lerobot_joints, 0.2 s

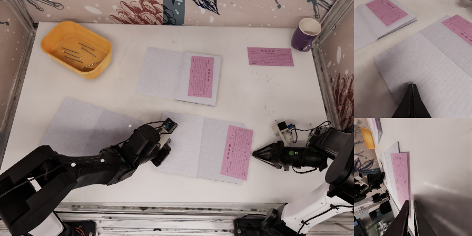R joints -33 106 44 -51 -49 -29, 227 -299 13, 20 78 -59, -15 -57 -80, 7. L joints -48 102 38 22 0 0, 275 -4 18, 48 -54 -69, -74 -67 0, 0. Camera -1 -3 854, 39 -4 -92, -2 -100 3
{"right_j1.pos": -32.7, "right_j2.pos": 105.9, "right_j3.pos": 43.9, "right_j4.pos": -51.4, "right_j5.pos": -48.7, "right_j6.pos": -29.2, "right_grip.pos": 9, "left_j1.pos": -47.6, "left_j2.pos": 102.0, "left_j3.pos": 37.8, "left_j4.pos": 21.7, "left_j5.pos": -0.2, "left_j6.pos": -0.1, "left_grip.pos": 0}

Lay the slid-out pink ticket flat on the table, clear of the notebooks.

{"right_j1.pos": -32.6, "right_j2.pos": 106.6, "right_j3.pos": 43.9, "right_j4.pos": -51.7, "right_j5.pos": -50.2, "right_j6.pos": -29.9, "right_grip.pos": 8, "left_j1.pos": -47.7, "left_j2.pos": 102.5, "left_j3.pos": 38.1, "left_j4.pos": 19.7, "left_j5.pos": -0.2, "left_j6.pos": -0.3, "left_grip.pos": 0}
